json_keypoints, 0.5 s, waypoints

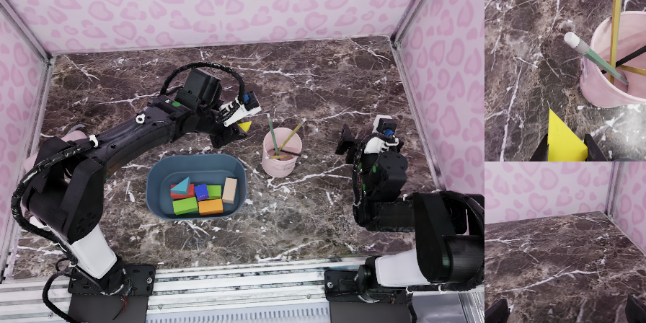R 369 -310 110, 98 -4 -21, -5 -100 -5, 94. L 358 6 115, 22 -64 -74, -94 -33 1, 29. Camera -47 -10 851, 40 1 -92, 3 -100 0
{"right": {"points": [251.4, -305.7, 135.5, 371.4, -253.5, 112.7, 365.7, -367.3, 107.3]}, "left": {"points": [331.9, 82.6, 203.4, 334.7, -2.2, 115.1, 380.8, 13.9, 114.6]}}

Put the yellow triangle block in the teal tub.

{"right": {"points": [251.5, -305.7, 135.7, 371.5, -253.5, 112.9, 365.8, -367.3, 107.4]}, "left": {"points": [215.4, 108.1, 207.6, 223.4, 34.3, 111.9, 254.5, 45.4, 111.6]}}
